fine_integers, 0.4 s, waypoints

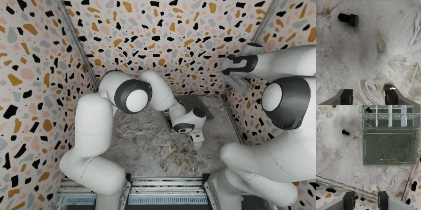R 502 -404 322, 0 1 -100, 94 33 1, 27. L 260 -154 84, -3 -2 -100, -98 -22 3, 38. Camera -131 68 894, 65 -1 -76, 0 -100 1
50209,-40395,32249,-18158,-25634,-112,2723,26018,-15372,8397,24258,-19474,-208,3771

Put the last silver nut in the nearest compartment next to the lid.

50214,-40392,32246,-18152,-25635,-106,2772,20363,-13205,9076,24507,-19667,-54,3845
